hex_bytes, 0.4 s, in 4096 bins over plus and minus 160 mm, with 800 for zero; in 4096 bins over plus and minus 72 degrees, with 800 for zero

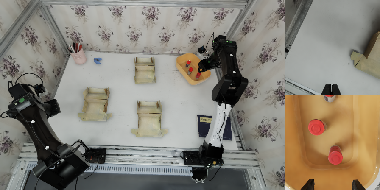R 391 725 623, -9 97 23, 92 0 38, 45. L -421 654 300, -17 91 37, 91 0 40, 0. Camera 832, 1 86 51, 100 -1 0

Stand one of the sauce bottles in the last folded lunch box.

7D1820A838017FB8027887F48138097FB7FA800FFF
